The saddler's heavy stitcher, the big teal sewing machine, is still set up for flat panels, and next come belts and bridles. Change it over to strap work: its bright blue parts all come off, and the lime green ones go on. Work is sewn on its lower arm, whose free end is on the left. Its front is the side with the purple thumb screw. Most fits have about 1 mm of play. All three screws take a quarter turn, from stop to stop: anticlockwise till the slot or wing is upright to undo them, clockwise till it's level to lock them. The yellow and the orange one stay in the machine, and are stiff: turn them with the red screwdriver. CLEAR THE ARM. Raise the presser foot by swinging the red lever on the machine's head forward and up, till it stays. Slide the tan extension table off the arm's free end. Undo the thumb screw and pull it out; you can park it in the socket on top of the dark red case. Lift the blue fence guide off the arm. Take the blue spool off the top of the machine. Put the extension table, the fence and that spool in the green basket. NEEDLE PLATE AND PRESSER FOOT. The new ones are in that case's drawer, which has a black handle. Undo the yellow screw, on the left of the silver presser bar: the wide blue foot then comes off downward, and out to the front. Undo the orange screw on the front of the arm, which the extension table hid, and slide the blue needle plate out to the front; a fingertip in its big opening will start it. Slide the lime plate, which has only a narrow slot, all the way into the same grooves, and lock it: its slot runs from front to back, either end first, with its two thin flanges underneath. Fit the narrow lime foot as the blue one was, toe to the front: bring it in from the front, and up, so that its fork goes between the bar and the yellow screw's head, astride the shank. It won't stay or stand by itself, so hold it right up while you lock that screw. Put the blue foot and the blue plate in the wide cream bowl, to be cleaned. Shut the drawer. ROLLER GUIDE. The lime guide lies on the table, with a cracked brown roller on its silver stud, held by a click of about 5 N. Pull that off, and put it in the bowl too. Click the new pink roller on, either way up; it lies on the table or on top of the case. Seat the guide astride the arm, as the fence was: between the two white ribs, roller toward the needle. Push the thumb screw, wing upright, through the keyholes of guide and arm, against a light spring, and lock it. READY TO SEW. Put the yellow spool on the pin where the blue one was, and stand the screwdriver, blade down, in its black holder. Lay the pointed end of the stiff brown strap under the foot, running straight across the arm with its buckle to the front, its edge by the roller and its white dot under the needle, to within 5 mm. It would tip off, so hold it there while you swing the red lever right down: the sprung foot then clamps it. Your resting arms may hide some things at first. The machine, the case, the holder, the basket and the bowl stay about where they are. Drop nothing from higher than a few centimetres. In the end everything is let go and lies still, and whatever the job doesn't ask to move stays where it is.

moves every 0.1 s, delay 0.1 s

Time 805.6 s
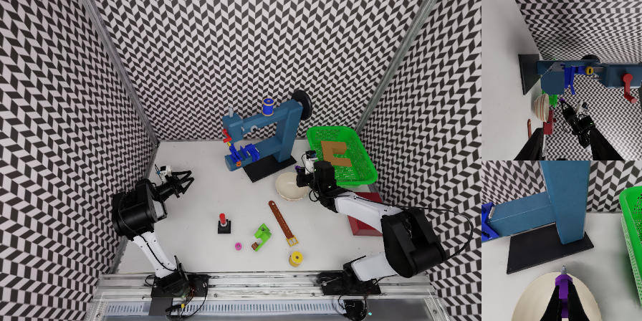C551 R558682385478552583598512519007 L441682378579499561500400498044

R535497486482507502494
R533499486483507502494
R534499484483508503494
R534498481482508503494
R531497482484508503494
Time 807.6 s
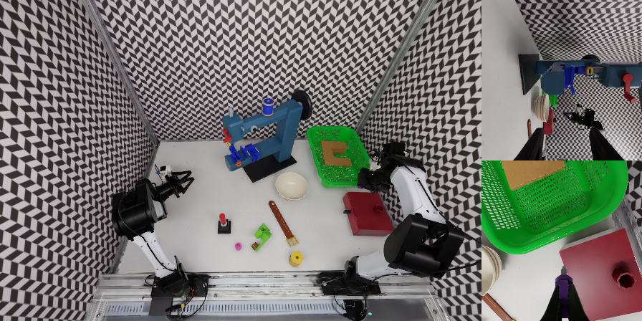C551 R615679360503595531592510462007 L441682378579499561500400498044

R532502472482507504494
R531502470481507504494
R531502471482507504494
R519502478486504503494
R514504479487503504494
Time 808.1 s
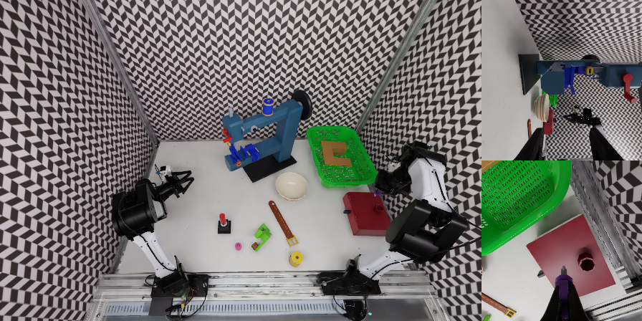C551 R630679351503599513586504449007 L441682378579499561500400498044

R512505480488502504494
R515506482489503504494
R514507483490503504494
R509505487492502503494
R503506492494501502494
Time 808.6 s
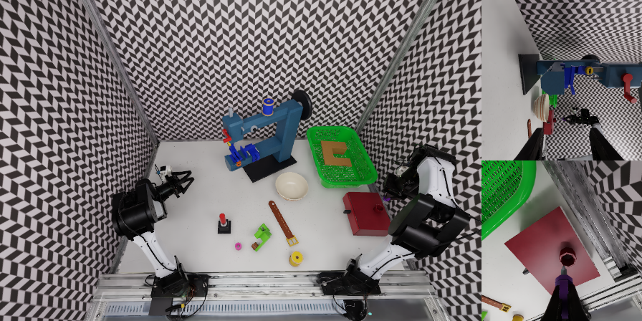C551 R635680347502600505584501446007 L441682378579499561500400498044

R501507494495500502494
R501510495495500502494
R500513495495500503494
R499516494495500503494
R499517494495500503494
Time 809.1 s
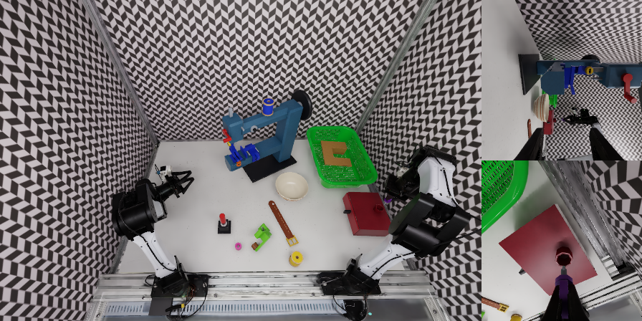C551 R635682346502600503584500446007 L441682378579499561500400498044

R500514495496501503494
R501510496496501503494
R500508496496501503494
R500507496496501503494
R500507495496501503494
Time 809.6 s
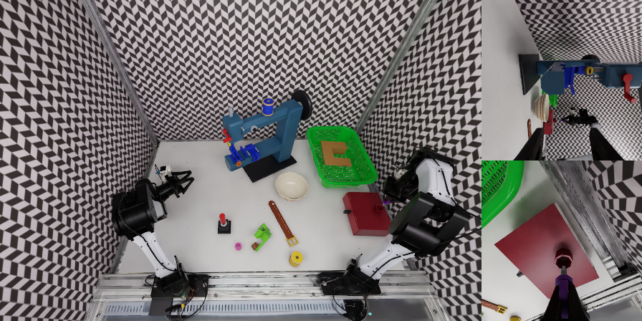C551 R635684346502600503584500446007 L441682378579499561500400498044

R500507495496501503494
R499506496496500502494
R499503497
R498500498
R498499498
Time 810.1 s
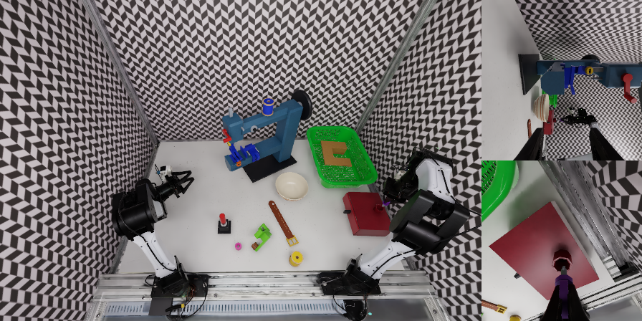C551 R636686345500600500583500445007 L441682378579499561500400498045

R499499499
hold
hold
hold
hold
